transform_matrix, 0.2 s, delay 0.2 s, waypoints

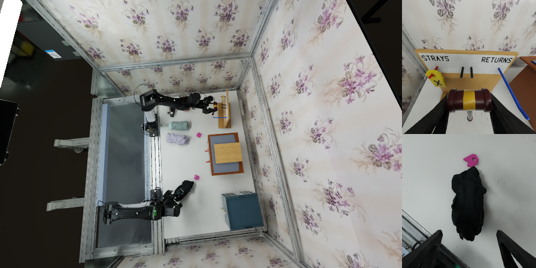R 166 -267 102, 35 28 -89, 64 -77 0, 88. L 505 336 188, 95 -10 -31, -9 -99 4, 60. Camera 352 -168 1279, 3 27 -96, 99 -11 0
right matrix: 0.687 0.639 0.346 0.166 0.573 -0.769 0.284 -0.267 0.447 0.003 -0.894 0.102; gripper: 0.088
left matrix: 0.311 -0.094 0.946 0.505 0.012 -0.995 -0.103 0.336 0.950 0.044 -0.309 0.188; gripper: 0.060

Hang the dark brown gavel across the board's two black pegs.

right matrix: 0.694 0.635 0.339 0.167 0.570 -0.772 0.281 -0.267 0.440 -0.001 -0.898 0.102; gripper: 0.089
left matrix: 0.231 -0.102 0.968 0.515 -0.015 -0.995 -0.101 0.338 0.973 0.008 -0.232 0.214; gripper: 0.049
